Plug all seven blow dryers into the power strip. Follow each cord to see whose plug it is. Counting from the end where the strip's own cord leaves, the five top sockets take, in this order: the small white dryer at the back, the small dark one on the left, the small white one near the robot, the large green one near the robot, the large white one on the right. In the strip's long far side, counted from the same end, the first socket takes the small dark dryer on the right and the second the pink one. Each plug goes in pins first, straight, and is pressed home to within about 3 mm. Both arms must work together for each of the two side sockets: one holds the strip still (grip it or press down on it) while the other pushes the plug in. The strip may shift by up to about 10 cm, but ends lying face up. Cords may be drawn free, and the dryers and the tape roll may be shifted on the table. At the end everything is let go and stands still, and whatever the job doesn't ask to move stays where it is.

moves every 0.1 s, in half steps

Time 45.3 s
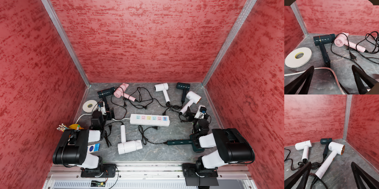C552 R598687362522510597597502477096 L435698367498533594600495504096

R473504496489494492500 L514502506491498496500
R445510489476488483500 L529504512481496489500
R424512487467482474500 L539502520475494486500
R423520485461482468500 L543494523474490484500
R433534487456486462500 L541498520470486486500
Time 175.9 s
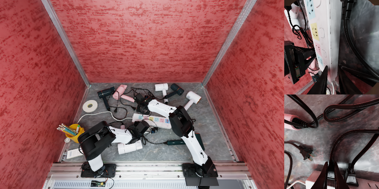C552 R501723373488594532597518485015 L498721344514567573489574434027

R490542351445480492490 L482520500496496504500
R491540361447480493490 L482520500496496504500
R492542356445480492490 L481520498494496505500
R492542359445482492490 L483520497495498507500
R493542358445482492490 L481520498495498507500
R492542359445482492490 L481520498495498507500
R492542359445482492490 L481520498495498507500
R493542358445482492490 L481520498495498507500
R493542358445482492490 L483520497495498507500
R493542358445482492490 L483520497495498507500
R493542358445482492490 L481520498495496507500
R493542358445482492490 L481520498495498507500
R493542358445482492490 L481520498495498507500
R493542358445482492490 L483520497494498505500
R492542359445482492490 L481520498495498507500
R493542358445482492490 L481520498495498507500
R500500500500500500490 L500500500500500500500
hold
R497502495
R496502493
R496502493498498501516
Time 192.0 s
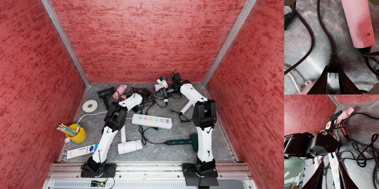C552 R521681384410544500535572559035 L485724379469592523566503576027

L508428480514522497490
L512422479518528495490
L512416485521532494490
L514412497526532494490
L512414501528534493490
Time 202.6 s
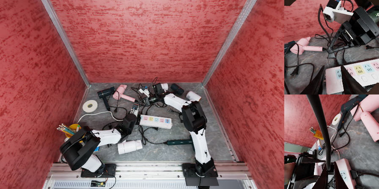C552 R490691369409539488522572565013 L493693358525535590596506471041

L488526477504528552500
R500504500 L490524480502530553500
R500504500 L491522482504532552495
R500504500 L491522482504534552495
R500504500 L489524483504534552495
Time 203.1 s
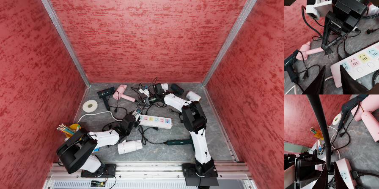C552 R490691369409539487522572565013 L492696355529541587582536456037

R500504500 L489526483504536552500
R500504500 L492526484505536549500
R500504500 L491526482506536548500
R503508492513498495490 L491524482506538548500
R505512484528496493490 L493522481506538548500
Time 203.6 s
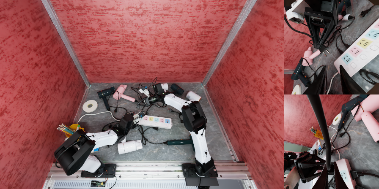C552 R490692369409539487521571567013 L491699353532546583559559444035

R508516476539494489490 L492520484507540546495
R507508474550494488490 L494522483507540546495
R504498478556494487490 L493526481507540546500
R504494482561494487490 L495524480509542545500
R505496484561494487490 L494524479508542543500
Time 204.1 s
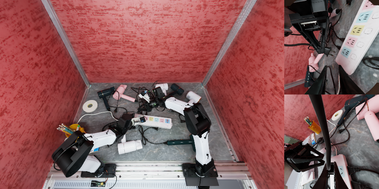C552 R492695362413548492521552583013 L489702351536551578528574439031

R506502486560492486490 L493522481510542542500
R508504485560492486490 L495522480510544542500
R506504486560492486490 L495522480509544540500
R508504485559492484490 L494524479509544540494
R507500487561490483490 L495524478511546539494
